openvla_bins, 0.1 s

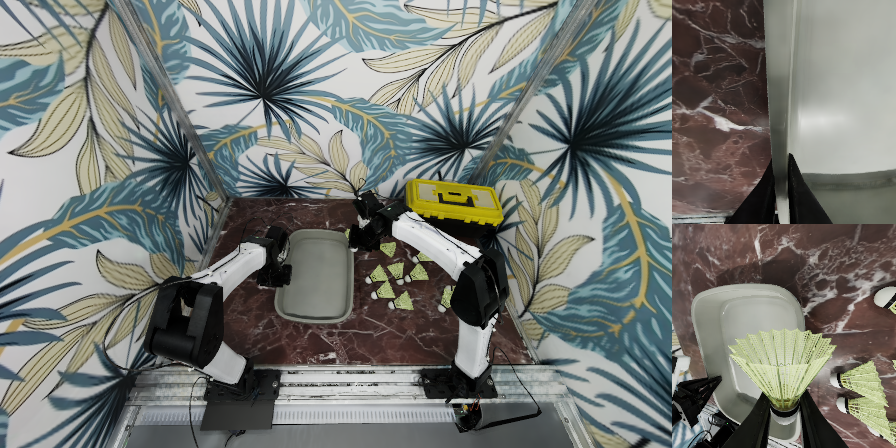R 62 77 779, -35 42 84, 93 29 25, 27. L -191 208 777, 2 60 80, 100 0 -3, 11. Camera 798, 2 -62 -78

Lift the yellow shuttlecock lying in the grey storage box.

126 134 122 126 117 131 33 126 128 126 127 127 131 108
